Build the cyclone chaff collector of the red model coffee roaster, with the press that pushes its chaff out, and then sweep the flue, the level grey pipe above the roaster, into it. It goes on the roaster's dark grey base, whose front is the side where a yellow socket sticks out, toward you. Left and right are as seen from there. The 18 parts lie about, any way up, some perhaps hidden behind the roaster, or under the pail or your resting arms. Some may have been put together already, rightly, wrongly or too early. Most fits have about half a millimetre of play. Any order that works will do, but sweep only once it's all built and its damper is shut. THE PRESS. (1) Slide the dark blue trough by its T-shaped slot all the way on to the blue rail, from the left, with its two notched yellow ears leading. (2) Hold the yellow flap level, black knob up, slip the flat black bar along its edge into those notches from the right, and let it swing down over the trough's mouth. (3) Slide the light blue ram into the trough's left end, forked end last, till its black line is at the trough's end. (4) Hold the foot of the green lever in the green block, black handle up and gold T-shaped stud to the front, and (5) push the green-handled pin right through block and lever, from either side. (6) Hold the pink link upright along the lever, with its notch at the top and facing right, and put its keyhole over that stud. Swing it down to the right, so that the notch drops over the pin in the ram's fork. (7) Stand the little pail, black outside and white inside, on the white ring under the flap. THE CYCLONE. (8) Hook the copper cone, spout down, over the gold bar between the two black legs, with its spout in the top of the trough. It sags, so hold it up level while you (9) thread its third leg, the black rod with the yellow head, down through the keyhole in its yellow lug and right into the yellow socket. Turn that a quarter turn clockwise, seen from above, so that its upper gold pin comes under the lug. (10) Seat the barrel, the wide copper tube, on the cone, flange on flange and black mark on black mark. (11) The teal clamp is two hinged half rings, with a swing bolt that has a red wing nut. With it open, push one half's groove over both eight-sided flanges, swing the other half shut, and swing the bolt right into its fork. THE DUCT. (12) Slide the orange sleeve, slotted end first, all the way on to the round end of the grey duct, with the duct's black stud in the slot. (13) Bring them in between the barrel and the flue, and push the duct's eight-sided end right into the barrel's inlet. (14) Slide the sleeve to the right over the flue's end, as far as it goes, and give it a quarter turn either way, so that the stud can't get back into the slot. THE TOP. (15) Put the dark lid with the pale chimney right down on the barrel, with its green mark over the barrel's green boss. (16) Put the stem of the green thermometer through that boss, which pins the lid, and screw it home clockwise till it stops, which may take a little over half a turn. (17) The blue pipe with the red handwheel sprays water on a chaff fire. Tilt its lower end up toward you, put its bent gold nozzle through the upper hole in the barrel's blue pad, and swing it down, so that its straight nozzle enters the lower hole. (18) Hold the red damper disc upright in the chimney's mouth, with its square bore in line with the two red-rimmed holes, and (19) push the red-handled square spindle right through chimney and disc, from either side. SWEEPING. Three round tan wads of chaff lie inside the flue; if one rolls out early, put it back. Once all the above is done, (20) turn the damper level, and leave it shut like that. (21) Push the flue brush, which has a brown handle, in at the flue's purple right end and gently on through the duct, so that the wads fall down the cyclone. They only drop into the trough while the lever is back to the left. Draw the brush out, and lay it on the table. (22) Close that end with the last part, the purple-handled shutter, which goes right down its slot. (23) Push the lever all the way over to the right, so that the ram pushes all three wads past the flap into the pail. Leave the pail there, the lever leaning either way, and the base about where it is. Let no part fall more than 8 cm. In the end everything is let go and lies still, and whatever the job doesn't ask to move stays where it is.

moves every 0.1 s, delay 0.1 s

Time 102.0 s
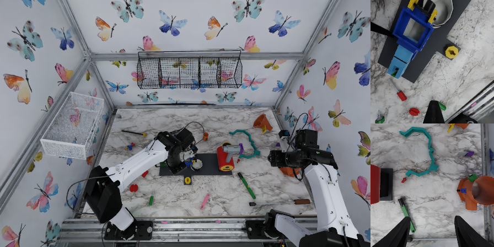C551 R600675342499588547600501500065 L487687334505600509558504419000

L455520473496468503500
L456523474496468503500
L456526473496468503500
L457528473496468503500
L464521480497476504500
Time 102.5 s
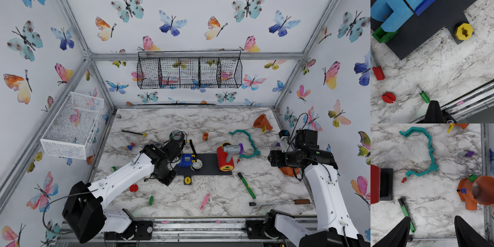C551 R600675342499588547600501500065 L476694323506600506583498444000

L465522480496477505500
L465523480496478505500
L462526477495479506500
L464523478495481507500
L469520482496484507500
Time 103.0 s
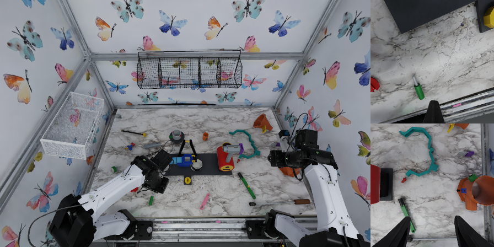C551 R600675342499588547600501500065 L468702316507600504594494467000

L471518483496486507500
L471517484496487507500
L473514485496489507500
L474513486496490508500
L474513486496491508500
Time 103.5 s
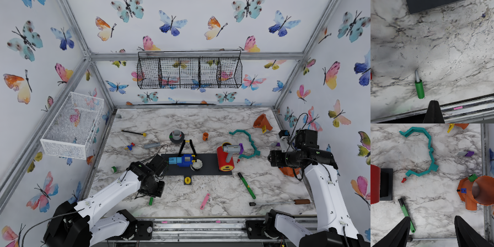C551 R600675342499588547600501500065 L465705313508600503597493478000

L474513486496492508500
L474512486496492508500
L475511486496493509500
L476510487496494509500
L477509488496496509500
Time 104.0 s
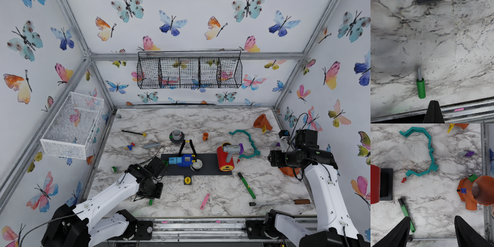C551 R600675342499588547600501500065 L463707311508600503598493484000

L478508489496496509500
L478507489497497508500
L478507489496497509500
L478507489496497509500
L480506490496497508500
L485504492497498506500
